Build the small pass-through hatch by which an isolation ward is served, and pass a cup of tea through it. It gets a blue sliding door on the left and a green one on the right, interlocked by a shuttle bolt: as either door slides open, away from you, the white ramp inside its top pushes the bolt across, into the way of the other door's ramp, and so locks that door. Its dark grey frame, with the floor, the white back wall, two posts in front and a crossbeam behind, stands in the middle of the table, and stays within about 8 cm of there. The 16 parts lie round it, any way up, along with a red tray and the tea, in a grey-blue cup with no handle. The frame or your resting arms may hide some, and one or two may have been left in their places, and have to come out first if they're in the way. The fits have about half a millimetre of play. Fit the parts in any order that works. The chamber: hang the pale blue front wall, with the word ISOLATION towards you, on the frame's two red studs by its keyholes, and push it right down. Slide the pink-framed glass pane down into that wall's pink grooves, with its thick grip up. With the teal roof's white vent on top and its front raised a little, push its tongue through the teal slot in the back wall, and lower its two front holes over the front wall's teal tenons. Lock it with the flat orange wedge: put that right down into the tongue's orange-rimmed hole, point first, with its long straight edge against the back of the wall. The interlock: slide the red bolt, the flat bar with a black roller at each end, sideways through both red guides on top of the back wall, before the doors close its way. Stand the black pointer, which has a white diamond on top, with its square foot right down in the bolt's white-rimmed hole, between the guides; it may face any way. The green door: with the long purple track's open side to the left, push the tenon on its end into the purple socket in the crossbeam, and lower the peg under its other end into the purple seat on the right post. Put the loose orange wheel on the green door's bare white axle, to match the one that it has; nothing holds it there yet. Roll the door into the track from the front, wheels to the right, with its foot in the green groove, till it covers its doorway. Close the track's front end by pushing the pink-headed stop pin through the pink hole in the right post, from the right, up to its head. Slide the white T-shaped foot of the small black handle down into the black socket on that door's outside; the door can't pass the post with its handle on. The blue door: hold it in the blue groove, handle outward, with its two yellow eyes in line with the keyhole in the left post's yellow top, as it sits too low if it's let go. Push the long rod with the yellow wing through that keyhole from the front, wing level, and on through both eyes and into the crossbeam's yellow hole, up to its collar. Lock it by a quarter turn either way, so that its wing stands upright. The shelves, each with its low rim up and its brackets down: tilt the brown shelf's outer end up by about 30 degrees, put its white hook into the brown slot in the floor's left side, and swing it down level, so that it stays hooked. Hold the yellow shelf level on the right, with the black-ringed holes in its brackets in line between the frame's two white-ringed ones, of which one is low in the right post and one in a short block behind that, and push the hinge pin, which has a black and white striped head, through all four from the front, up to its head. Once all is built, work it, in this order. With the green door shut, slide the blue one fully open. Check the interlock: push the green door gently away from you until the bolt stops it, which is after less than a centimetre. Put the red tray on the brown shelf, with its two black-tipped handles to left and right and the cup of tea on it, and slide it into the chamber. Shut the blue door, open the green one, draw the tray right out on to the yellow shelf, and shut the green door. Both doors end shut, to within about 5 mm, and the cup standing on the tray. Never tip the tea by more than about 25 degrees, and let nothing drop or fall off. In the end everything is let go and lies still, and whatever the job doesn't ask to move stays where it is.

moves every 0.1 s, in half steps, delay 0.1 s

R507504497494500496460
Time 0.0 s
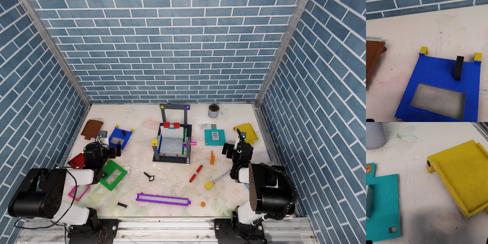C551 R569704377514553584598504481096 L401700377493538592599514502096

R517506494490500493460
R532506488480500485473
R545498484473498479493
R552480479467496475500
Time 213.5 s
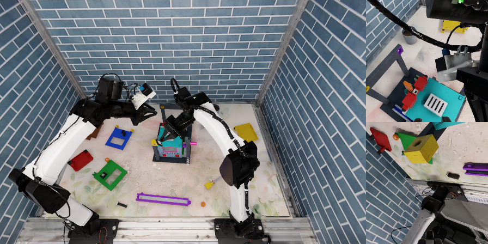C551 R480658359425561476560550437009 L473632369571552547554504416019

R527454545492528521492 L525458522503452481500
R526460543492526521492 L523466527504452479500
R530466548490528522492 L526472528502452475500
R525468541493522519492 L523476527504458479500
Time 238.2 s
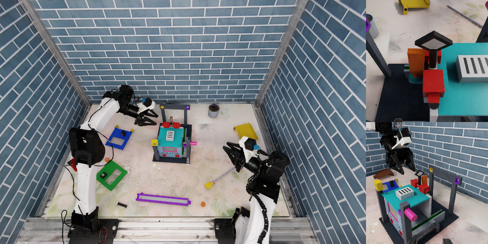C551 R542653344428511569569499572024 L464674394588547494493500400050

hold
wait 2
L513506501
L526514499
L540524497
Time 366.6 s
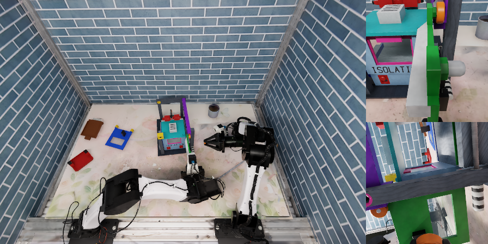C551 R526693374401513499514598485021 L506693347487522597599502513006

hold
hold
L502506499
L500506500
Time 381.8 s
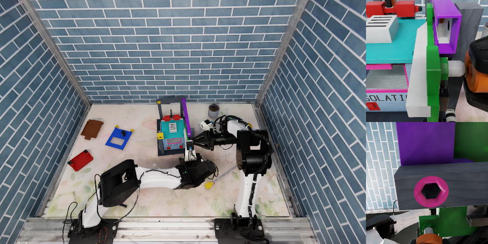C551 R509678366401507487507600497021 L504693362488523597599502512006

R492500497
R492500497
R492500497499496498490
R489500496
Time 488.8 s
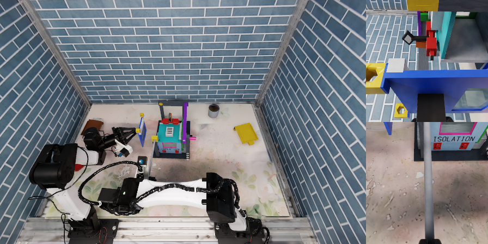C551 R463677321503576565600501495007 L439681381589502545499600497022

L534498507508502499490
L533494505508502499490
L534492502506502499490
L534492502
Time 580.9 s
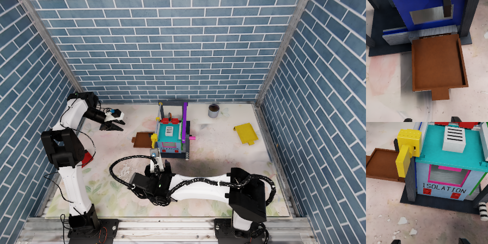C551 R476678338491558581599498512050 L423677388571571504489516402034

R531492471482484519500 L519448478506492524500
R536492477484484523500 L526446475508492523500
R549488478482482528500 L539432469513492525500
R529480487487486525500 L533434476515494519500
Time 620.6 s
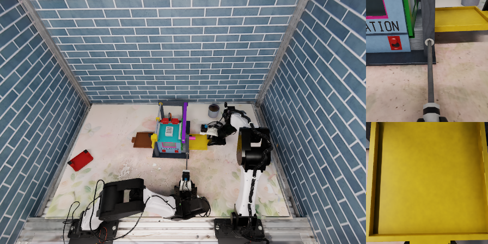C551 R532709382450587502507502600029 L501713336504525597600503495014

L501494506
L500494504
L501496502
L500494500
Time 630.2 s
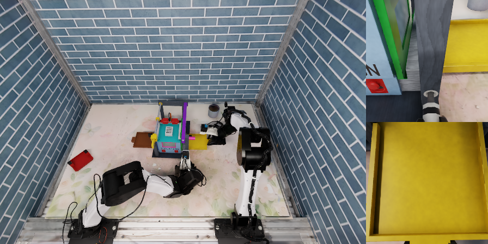C551 R532708382450586502507502600030 L502712359506531595600500494014

L505502520504498494500
L505502520504498494500
L505502520504496494500
L504500518504496494500
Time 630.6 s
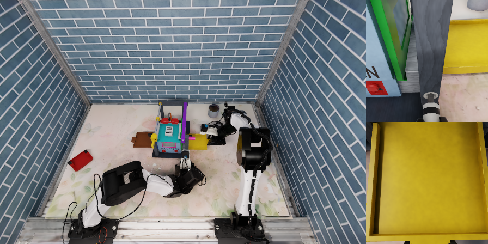C551 R532708382450586502507502600030 L502712360506531595600500494014

L504500514504498494500
L503500507
L502500505
L503500503
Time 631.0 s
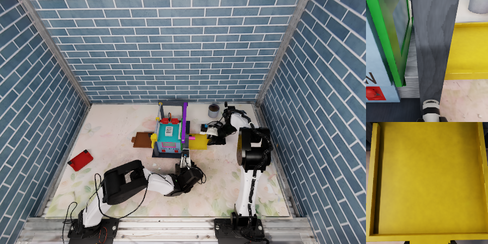C551 R532708383450586502507501600030 L502712362506530595600498495014

hold
hold
hold
R502502499497502499515 L502500499502500499514
R502502499497502499515 L502500499502500499514
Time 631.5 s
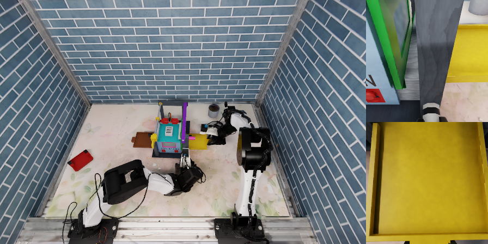C551 R532708383449586502507501600030 L502712363506529596600497495019

R500502500497502499514 L502506495498500501509
R502500510 L507518477494506507500
R502500510 L508522474493506510500
R502500510 L505522478493506510500
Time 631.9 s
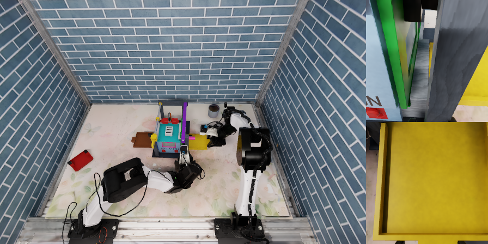C551 R532708381450587500506503600043 L502710365504527596600495497027

R513486509 L505514463494506507500
R525474511 L501506453495504504500
R541450508 L495494436
R556430508 L487480423
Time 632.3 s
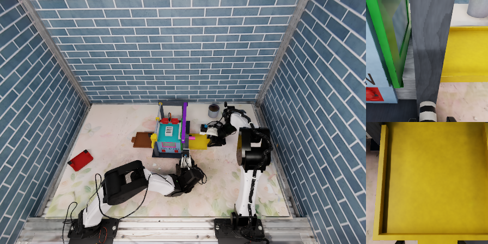C551 R532704382449586501505502600043 L503713357506530595600499494027

R557440500 L485468439
R543448489498504505500 L482434451501498497500
R523456479496502515500 L476414462502498499500
R511454480496502521500 L470410463502498504500
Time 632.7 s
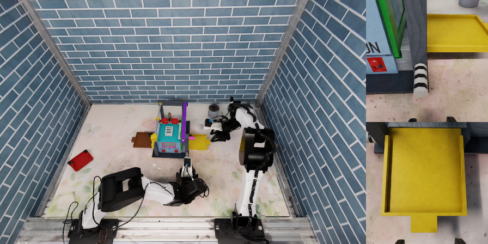C551 R535698383445584501504501600043 L503708348508531595600500492027

R500460485499502527500 L466402478501500506500
R492466488502502528500 L464406488498502510500
R483474486501502530500 L460406498497502512500
R492482486499502522500 L468432501497502512500
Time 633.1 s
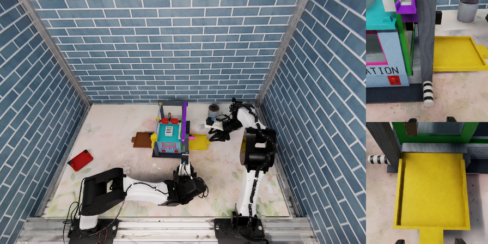C551 R531693381433575501503501600043 L500694345508530595600501491027

R493486485497504523480 L470432507495504513513
R495484489501504526480 L469426514493506514513
R493486485498506529489 L465408520492508512507
R500486491501506522500 L473416519495506504500
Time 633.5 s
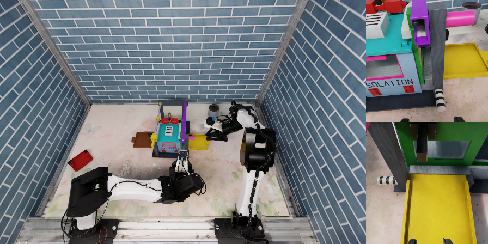C551 R527691379423564500502503600024 L496685346507533594599508490039

R504482494502506523500 L472416517494508505500
R506476495503506525500 L469424518492512510500
R506474493502508530500 L460418523489514514500
R510482493501508522500 L467428519493512508500
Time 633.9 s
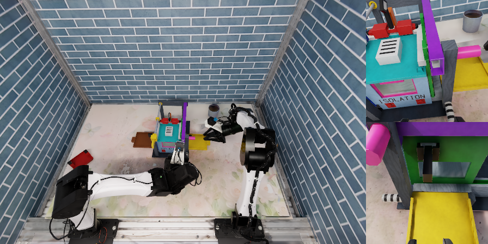C551 R525688378415553501502502600024 L492674349508536593598512487039

R506482493499508522500 L466424517493514508500
R503476497502508523500 L464428516490518511500
R499474498503508527500 L453422523489522514500
R504480498502508519500 L463430519491518509500
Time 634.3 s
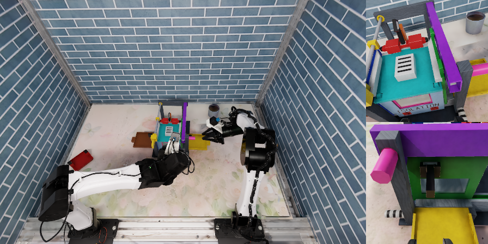C551 R523686377409542502504503600024 L487665353511540591597517481039

R498486501502506514500 L461430515492524510500
R492492501500504511500 L459434516489530514500
R487496501499504507500 L454436519488532517500
R494498501 L448428521490538516500
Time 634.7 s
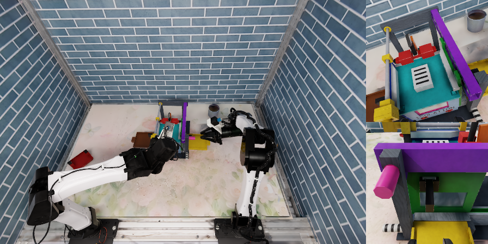C551 R520685377406534503504501600024 L479656358515546588593522472039

R505498502 L451428518489548518500
R516498506497506499500 L454444514489554518500
R519500503497506497500 L462454513489560520500
R521502502495506498500 L472472506490564518500
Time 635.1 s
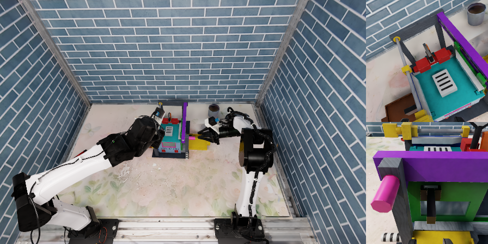C551 R518684378405533503503500600024 L470648364525553581585528455039

R518502501497506497500 L482478504491566515500
R515502500497504497500 L486488502492568512500
R513504501497504497500 L487488501495570509500
R509504500 L487498506495570504500
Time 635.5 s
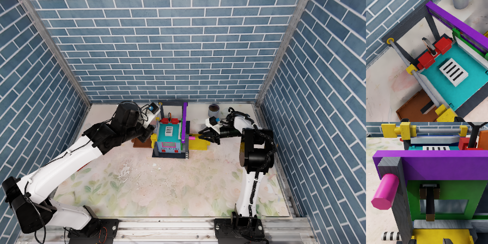C551 R519684378406533504505501600024 L463649369538562569568532434039

R504504498 L488512508494570501500
R501504497 L487528510491572495500
R501504497 L483538510490572492500
R501504497 L478538505490568483500
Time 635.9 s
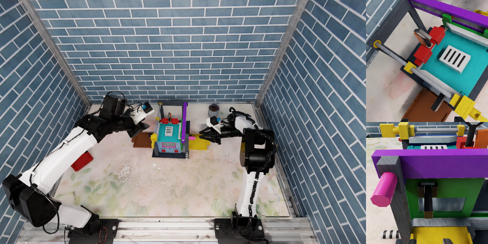C551 R520684378406533505506501600024 L454657375554568550546526415039

R501504497 L477534502491562475500
L484520494495554474500
L482520490495546469500
L478524490495540465500
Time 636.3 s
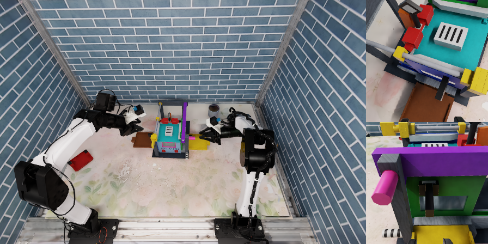C551 R520684378406534504505502600024 L448666378565568534532517407039

L470526492494534463500
L474536490492528462500
L487540482488524464500
L497534479489520466500
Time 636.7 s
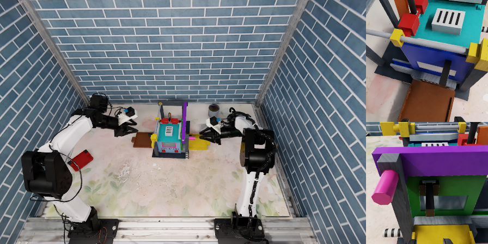C551 R520684378406534504505502600024 L441674380576561525524509403039

L502522479492516468500
L501512482494512472500
L502500484497510475500
L512496488499508478500
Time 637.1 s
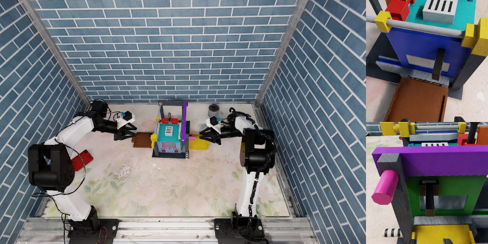C551 R520684378406534504505502600024 L440680380581556519520503402039

L518496487498508481500
L521496488498506481500
L524498489498506481500
L524500489496506482500
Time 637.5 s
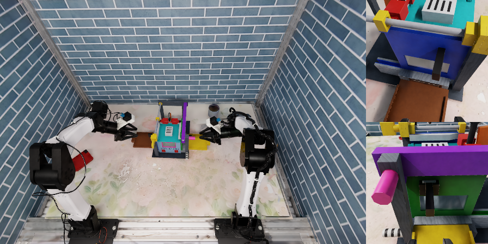C551 R520684378406534504505502600024 L440681380582554519520503402039

L526500490496506482500
L524496489497506484500
L518492487497506484500
L515488489497504484500
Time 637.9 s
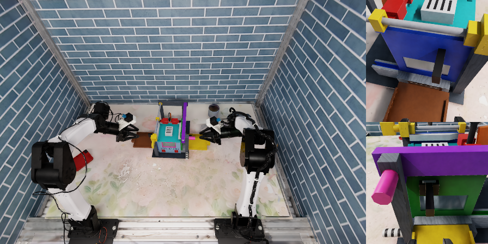C551 R520684378406534504505502600024 L441682380583553518519503402039

L514488487495504485500
L514490487495504485500
L513490485495504485500
L511490486496504486500
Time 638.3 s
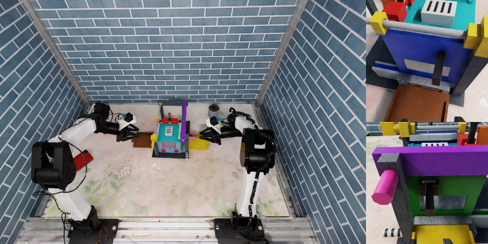C551 R520684378406534504505502600024 L442682380584551517519502402039

L509490491498504490500
L506490495499502494500
L504494498
L502496499
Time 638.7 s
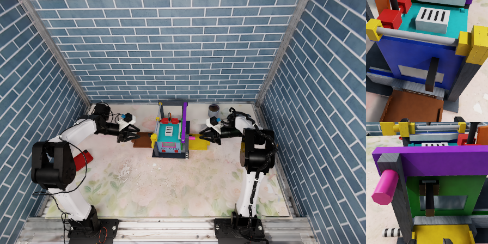C551 R520684378406534504505502600024 L443681379587547516518500402039

hold
hold
hold
R485504500 L512506501
R470508502 L524514505
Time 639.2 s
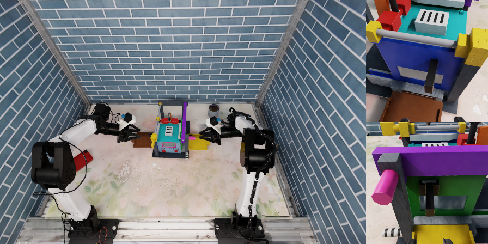C551 R520685378406534505506502600024 L444681379587547515518500402039

R454512505499502503500 L541526508502500499500
R446510511 L548530513
R455506516 L537528518
R465500525506502504500 L530526522
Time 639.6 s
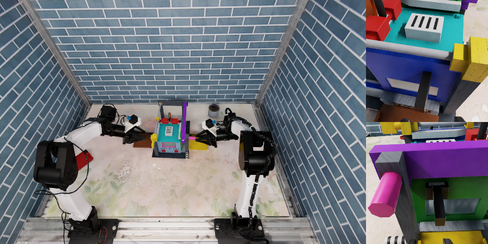C551 R513688376406534503505505600024 L452684378588545513515499401039

R471500524506502504500 L521526523502494504500
R473500519505502502500 L519526522502494505500
R473498514 L515526519502494505500
R473496512505500502500 L510526517502494505500
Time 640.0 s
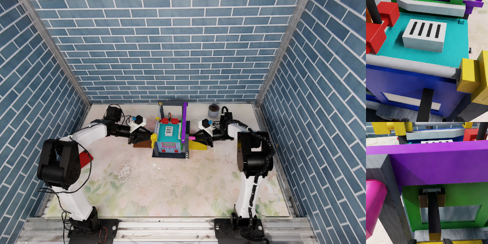C551 R510689377406533505507505600024 L456686379589544513515499401039

R474496512507500501500 L507524516501494506500
R481496511 L504522518501494506500
R481498511 L500518515501496506500
R479498512 L495516513502496505500
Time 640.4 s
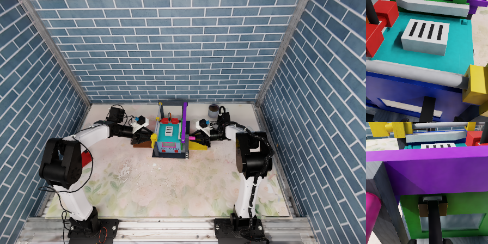C551 R508689378405532504507505600024 L458687380589544513515498401039

R478498510 L495514513503496507500
R483498510 L495512513503496507500
R489496509 L495512513503496507500
R493494510 L496510511502496505500
